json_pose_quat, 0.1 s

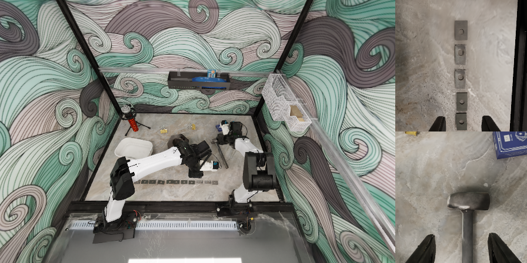R 400 -303 122, 65 20 -73, 16 -98 -13, 45. L 162 -129 142, -4 -29 -96, -99 13 0, 34. Camera -146 -61 882, 62 -10 -77, -12 -99 3
{"right": {"position": [0.400, -0.303, 0.122], "rotation": [0.088, -0.930, -0.052, -0.354], "gripper": 0.045}, "left": {"position": [0.162, -0.129, 0.142], "rotation": [0.112, 0.654, -0.742, 0.097], "gripper": 0.034}}

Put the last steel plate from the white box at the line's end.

{"right": {"rotation": [0.088, -0.930, -0.051, -0.353]}, "left": {"position": [0.163, -0.131, 0.142], "rotation": [0.113, 0.654, -0.742, 0.097], "gripper": 0.035}}
